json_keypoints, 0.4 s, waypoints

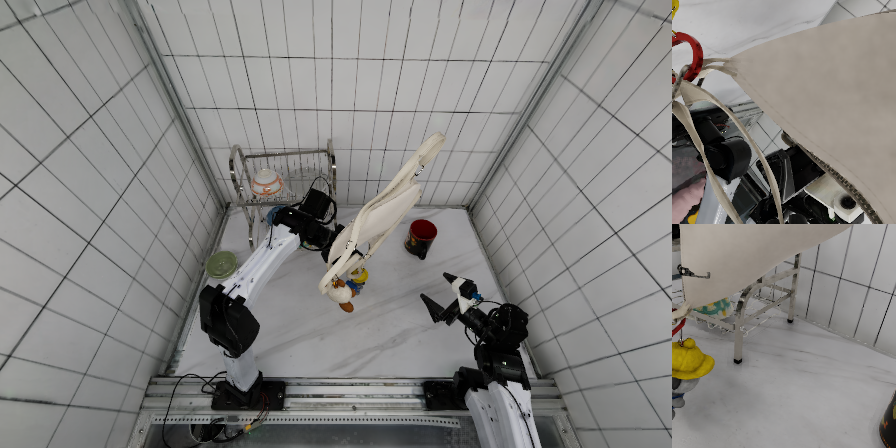R 234 -223 229, 79 60 -11, 61 -78 11, 92. L 304 -3 279, -11 -83 -55, 58 -50 64, 3. Camera -89 67 900, 63 -1 -77, 0 -100 1
{"right": {"points": [138.5, -295.7, 241.9, 199.2, -179.4, 223.0, 267.9, -267.4, 235.6]}, "left": {"points": [316.8, 96.1, 345.7, 310.2, -8.8, 286.7, 297.1, 2.5, 272.3]}}

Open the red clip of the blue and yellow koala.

{"right": {"points": [123.8, -252.0, 245.0, 183.9, -135.3, 226.9, 253.0, -222.8, 241.2]}, "left": {"points": [292.0, 123.6, 398.0, 286.4, 11.0, 355.7, 271.5, 17.8, 344.3]}}
